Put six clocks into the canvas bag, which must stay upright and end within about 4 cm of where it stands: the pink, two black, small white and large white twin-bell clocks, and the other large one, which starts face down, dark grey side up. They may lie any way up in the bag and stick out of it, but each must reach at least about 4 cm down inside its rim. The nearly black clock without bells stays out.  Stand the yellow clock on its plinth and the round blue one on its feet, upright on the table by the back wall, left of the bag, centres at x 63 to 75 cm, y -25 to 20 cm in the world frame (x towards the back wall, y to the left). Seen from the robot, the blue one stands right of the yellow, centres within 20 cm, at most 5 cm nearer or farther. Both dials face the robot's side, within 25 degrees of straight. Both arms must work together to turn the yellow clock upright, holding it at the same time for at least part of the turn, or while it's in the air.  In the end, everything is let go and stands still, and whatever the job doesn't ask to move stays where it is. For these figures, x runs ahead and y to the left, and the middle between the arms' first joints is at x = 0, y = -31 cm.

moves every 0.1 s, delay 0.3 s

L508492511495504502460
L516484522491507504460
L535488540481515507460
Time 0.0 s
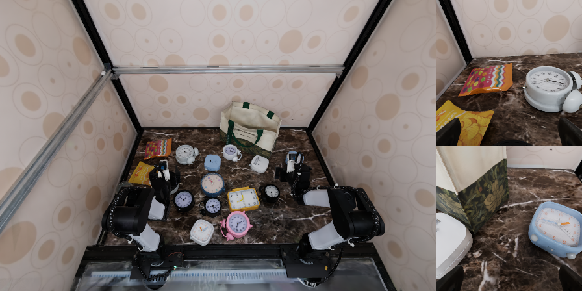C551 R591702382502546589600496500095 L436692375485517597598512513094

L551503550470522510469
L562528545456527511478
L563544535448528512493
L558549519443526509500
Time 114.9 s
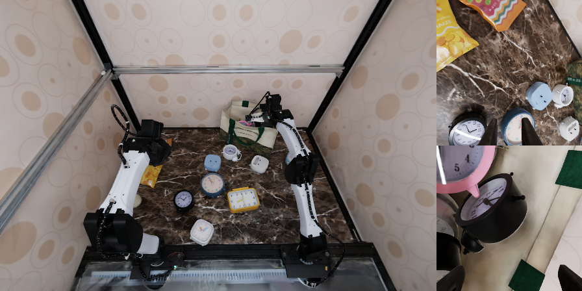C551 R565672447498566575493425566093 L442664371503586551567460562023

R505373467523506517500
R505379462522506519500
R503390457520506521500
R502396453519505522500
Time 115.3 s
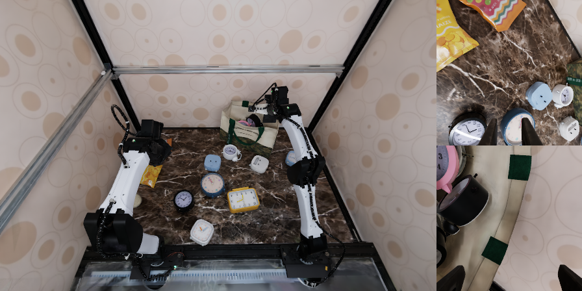C551 R566650443496556583503417556093 L442664371503586551567460562023

R499401447517504525500
R497404443516504528500
R491413438513503534500
R484424433509501538500
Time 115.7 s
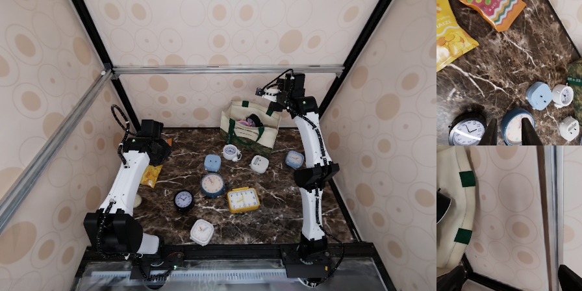C551 R568621433492540591521411541093 L442664371503586551567460562023

R477446435501500539500
R475463441496500539500
R468493450486500539500
R462518455477500538500
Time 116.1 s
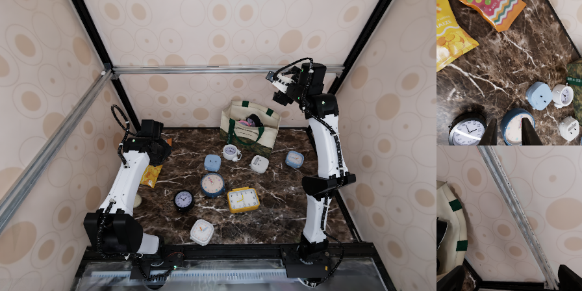C551 R566599417486528595548418531093 L442664371503586551567460562023

R459543464470502535500
R458557471465504532500
R463566475464507526500
R465567476464509521500
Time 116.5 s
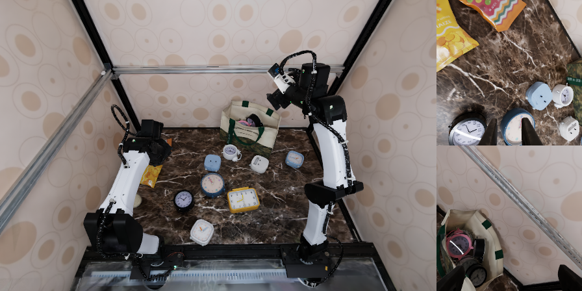C551 R557597405477532592570440539093 L442664371503586551567460562023

R466575477463509515500
R467576476464510511500
R470580474464511507500
R472582471464511504500
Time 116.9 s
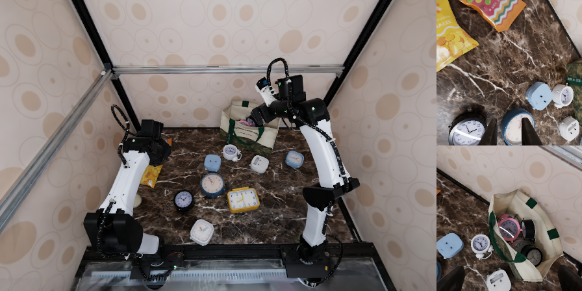C551 R543621397469560574583479551093 L442664371503586551567460562023

R476580467465512500500
R479577464466512498500
R483576460467513494500
R487576456467513492500
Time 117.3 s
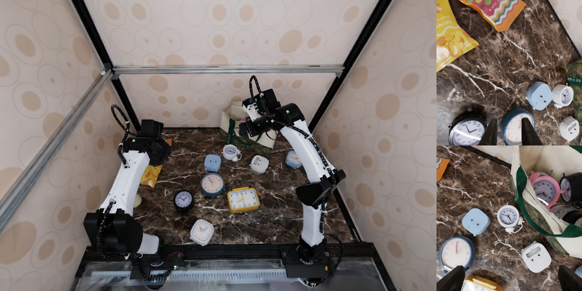C551 R534647391472582549588502547093 L442664371503586551567460562023

R492573453468513489500
R496570450469512487500
R500560452473511487500
R503552454476510487500
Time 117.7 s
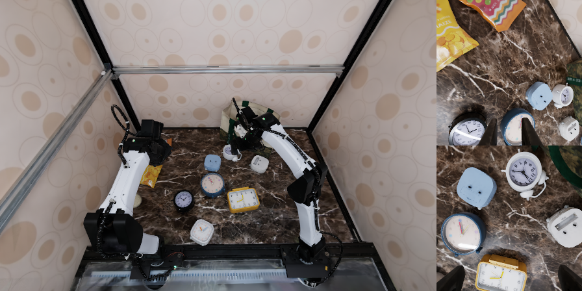C551 R529672380482596521593510535093 L442664371503586551567460562023

R504541462481508488500
R505534468485507490500
R505521477490504493500
R504509484494502495500
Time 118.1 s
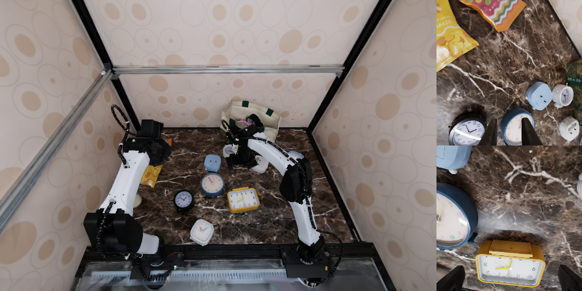C551 R528693368496600495597505523093 L442664371503586551567460562023

R501501490498501497500
R501499491
R501499492
R501499492
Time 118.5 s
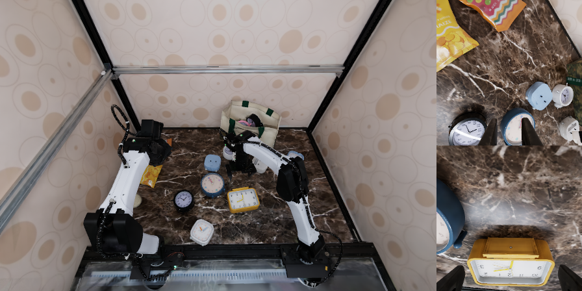C551 R529700363501599486598501519093 L442664371503586551567460562023

R502498493
R503498494
R504498496
R503497497
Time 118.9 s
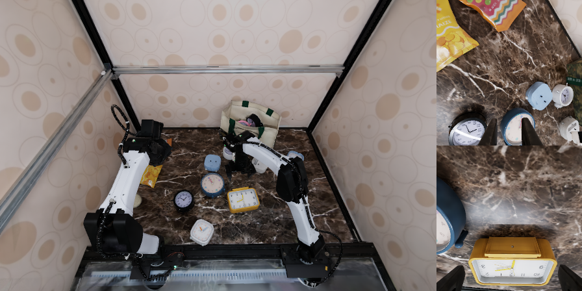C551 R528700362502599485598501518093 L442664371503586551567460562023

R502497499
R501497500
R500497500
R500497501
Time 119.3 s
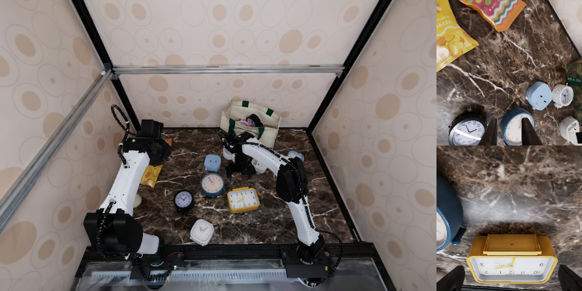C551 R529700361503599484598500518093 L442664371503586551567460562023

R500497501
R500497501
R500497501
R500497501
R500497501
R500497501
R500497501
R500498501
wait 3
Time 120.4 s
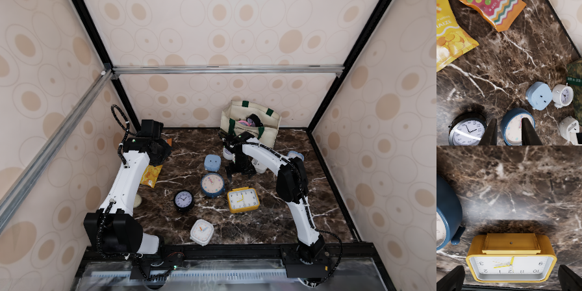C551 R529700361503599484598500518093 L442664371503586551567460562023

hold
R501504498
R502508496500501500500
R501518496
R499525499
R496530502
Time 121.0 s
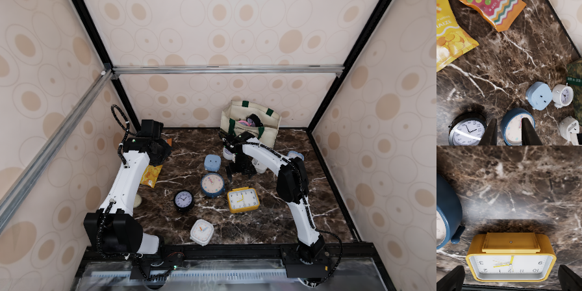C551 R529700360504599483598499518093 L442664371503586551567460562023

R494532504502501503500
R493532507503501503500
R492534509503501503500
R493530505502500503500
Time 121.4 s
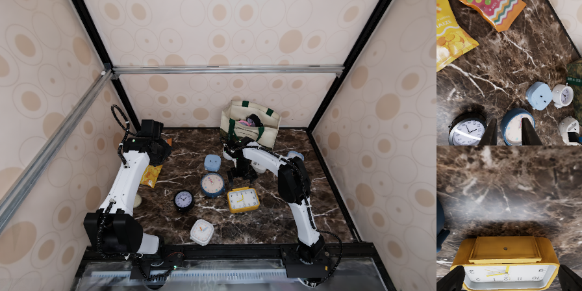C551 R531707358505598481598498518093 L442664371503586551567460562024

R495528500
R497525493
R497520491
R496512494
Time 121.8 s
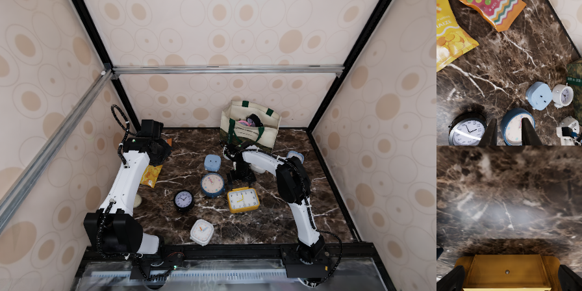C551 R531714358503599484598500518093 L442664371503586551567460562024

R495505498
R494501502
R495501502
R495502501
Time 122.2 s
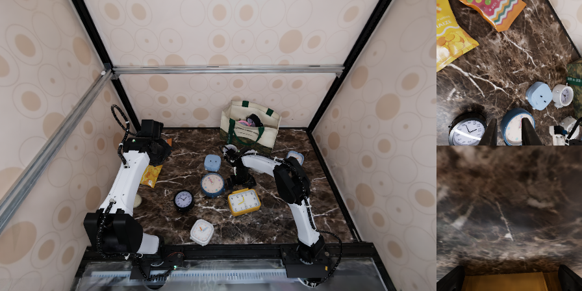C551 R532719355505598482598499518093 L442664371503586551567460562024

R496502500
R496502500
R498501499
R498501500
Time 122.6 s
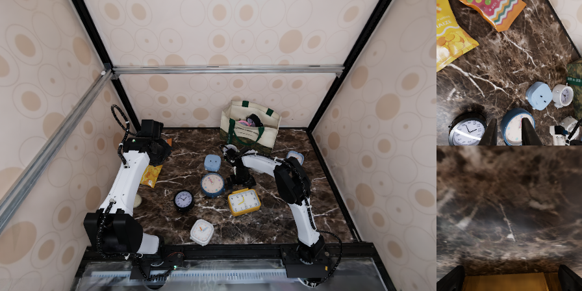C551 R531719356504599484598499518093 L442664371503586551567460562024

hold
hold
hold
hold
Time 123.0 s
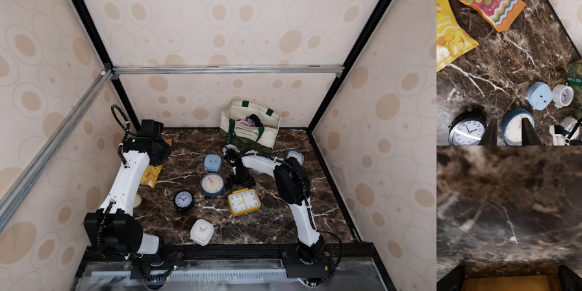C551 R530719356503599484598500518093 L442664371503586551567460562024

R500500499500500499460
R500500499500500499460
R501500499500500499460
R501500500500500500460
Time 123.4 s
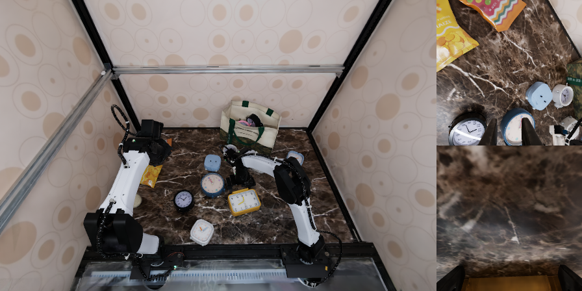C551 R530719356502599484598500518084 L442664371503586551567460562024

R501500500500500500460
R501500500500500500474
R501500500500500500492
hold
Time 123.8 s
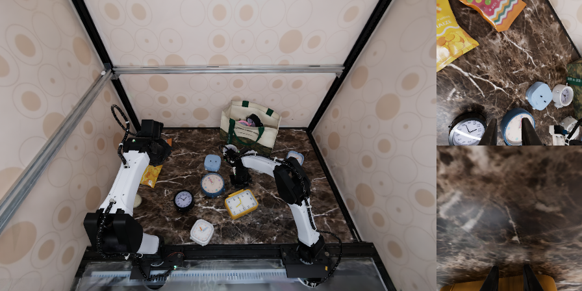C551 R530719356503599484598500518017 L442664371503586551567460562024

hold
hold
hold
hold
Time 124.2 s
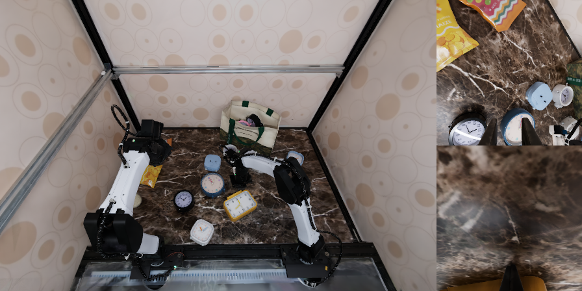C551 R530719356503599484598500518000 L442664371503586551567460562024

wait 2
R500500500500500500540
R500500500500500500540
R500500500500500500540
R500499501500500500540
R500499501500500500540
R500499501500500500528
R500499500500500500512
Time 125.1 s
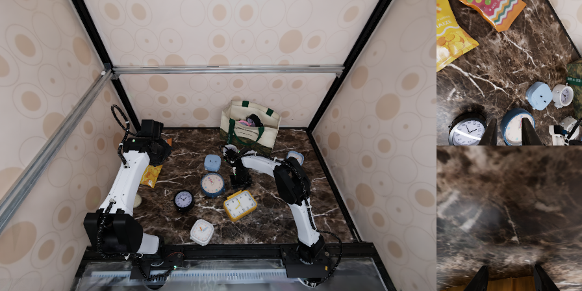C551 R530720356503599484598500518056 L442664371503586551567460562024

R500499500500500500505
hold
hold
hold
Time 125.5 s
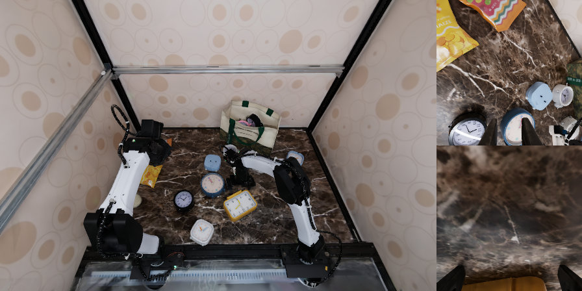C551 R530720356503599484598500518092 L442664371503586551567460562024

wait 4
R499484505
R498468510
R497457513
R500456510
R505465501497500497500
R509472497495500496500
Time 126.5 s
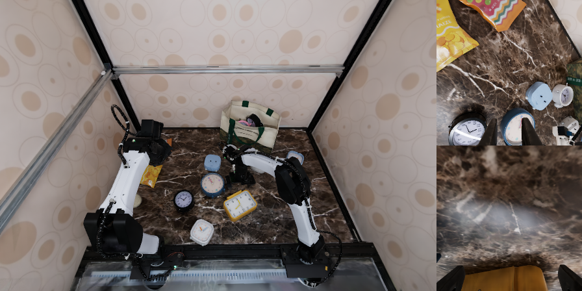C551 R529713358502599486598501518093 L442664371503586551567460562024

R509486495495500496500
R508497495496500496500
R507505496496499497500
R504506498497499498500
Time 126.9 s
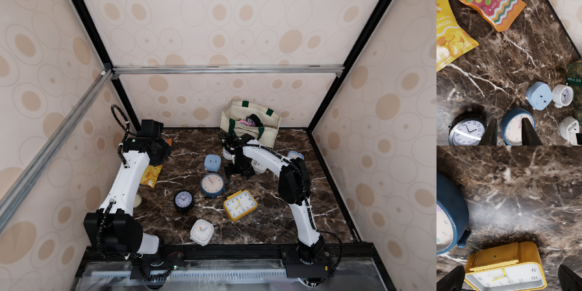C551 R527700361500599488598502517093 L442664371503586551567460562024

R503507499
R503507500
R502507501
R501506500
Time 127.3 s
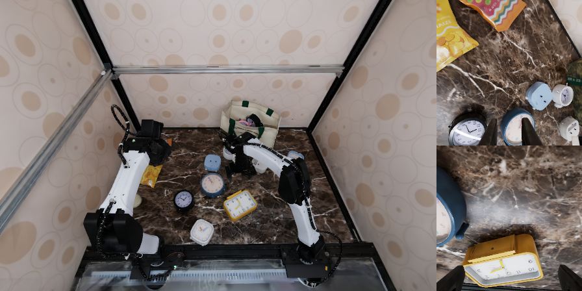C551 R528698359502599485599501517093 L442664371503586551567460562024

R501506500
R500506499
R500506500
R500504500
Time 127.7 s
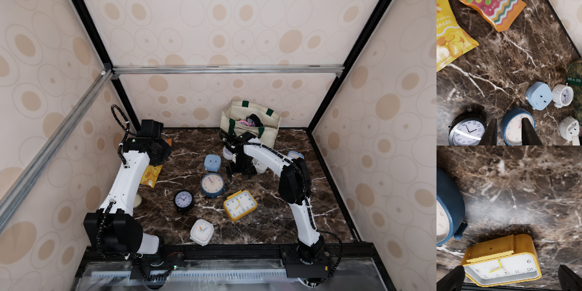C551 R529698360502599485598501518093 L442664371503586551567460562024

R500502500
hold
hold
hold
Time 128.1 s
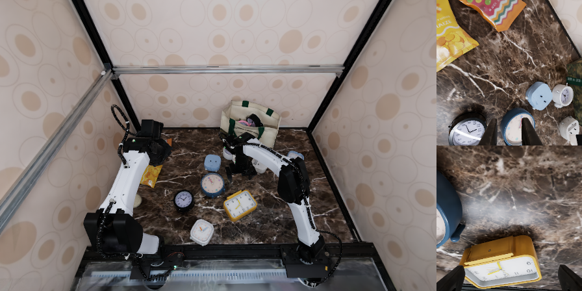C551 R529700360503599484598500518093 L442664371503586551567460562024

R502486502501497499500
R504472503501493499500
R492477496504486501500
R481491485507479502500
R474499475509477502500
R463492472514476506500
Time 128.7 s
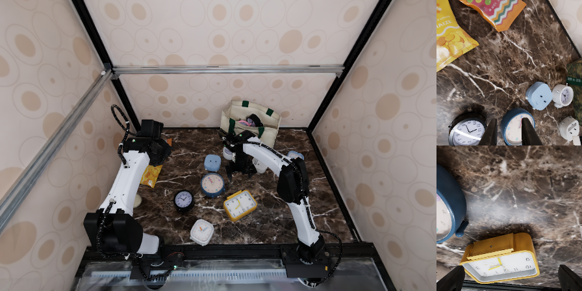C551 R528696361502599485598501521093 L442664371503586551567460562024

R470496486517482509500
R483506499516489509500
R492507509513495507500
R494503515510498506500
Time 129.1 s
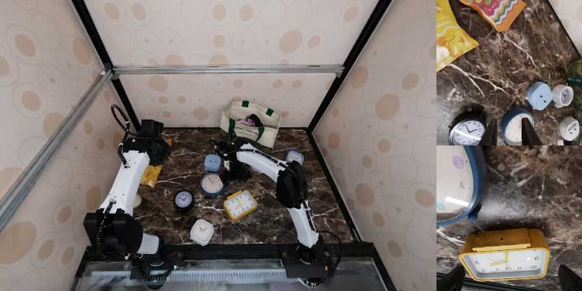C551 R522699351506599488591500542093 L442664371503586551567460562024

R492493514509499506500
R494490511508500505500
R497490508506500503500
R498490506506500503500
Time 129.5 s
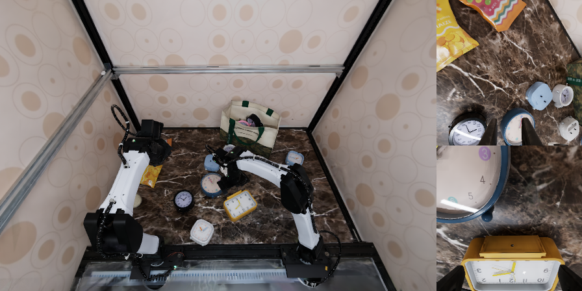C551 R520703349503600495587500549093 L442664371503586551567460562024

R498490505505500503500
R499491503503500502500
R499495502
hold
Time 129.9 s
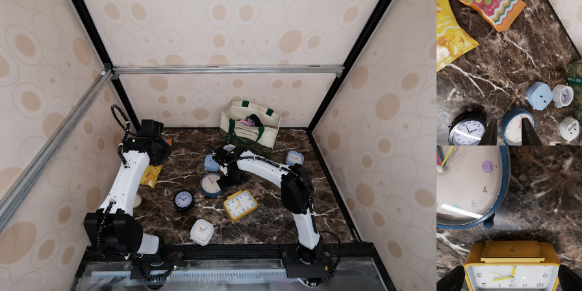C551 R519702351501600498587500549093 L442664371503586551567460562024

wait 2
R499504502
R499508505500501500500
R499519504
R500530502
R501541500
R500545500
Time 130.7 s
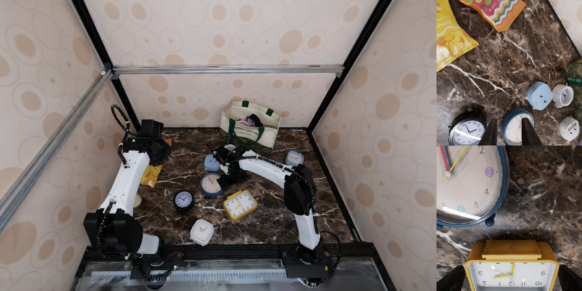C551 R519700352499600501587501549093 L442664371503586551567460562024

R499542501
R499540499
R503533493
R505525489
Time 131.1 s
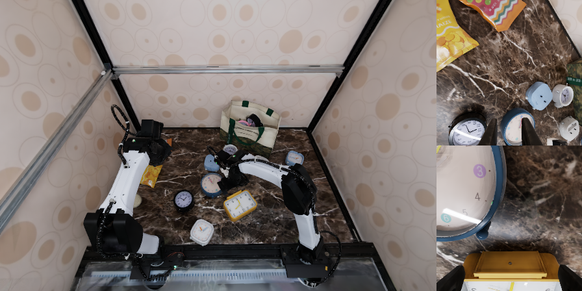C551 R519709352499600501588501548093 L442664371503586551567460562024

R504518491
R502510496
R498503499
R499503499
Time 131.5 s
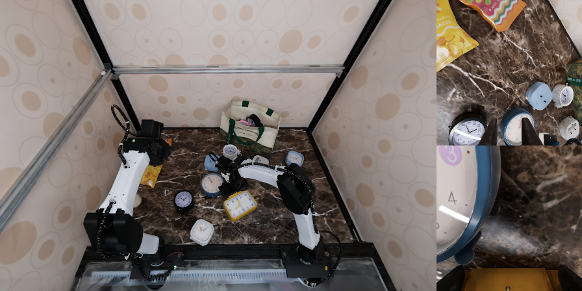C551 R521717350500600500588500548093 L442664371503586551567460563024

R500503498
R500503497
R501503497
R501502497
